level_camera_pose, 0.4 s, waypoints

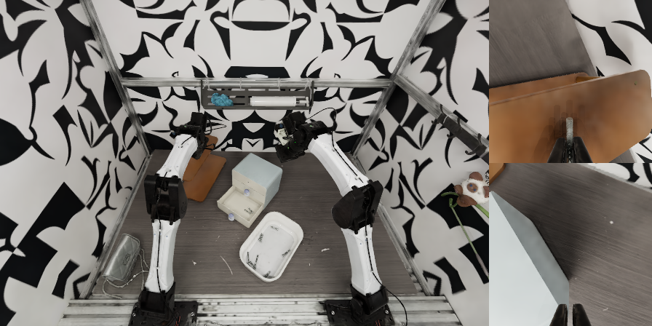R 168 608 622, -18 88 44, 92 -1 39, 3. L -201 651 707, -19 81 56, 43 -45 79, 4. Camera 820, 2 72 69, 100 -2 0
R542652406482588544592499539003 L450663427481581556543455579004

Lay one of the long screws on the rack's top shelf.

L449664428480578560541451577000
